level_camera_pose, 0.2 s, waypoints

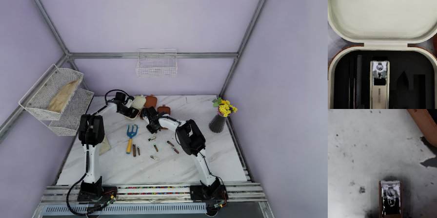R -84 869 521, -27 92 27, 71 0 71, 31. L -265 854 657, 20 89 42, 90 0 -43, 26. Camera 883, 0 78 63, 100 0 0
R479717380473592527571500571031 L434713414520589542590500457026

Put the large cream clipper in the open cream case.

R480716380474593526571500571031 L434713414521589542590500457032
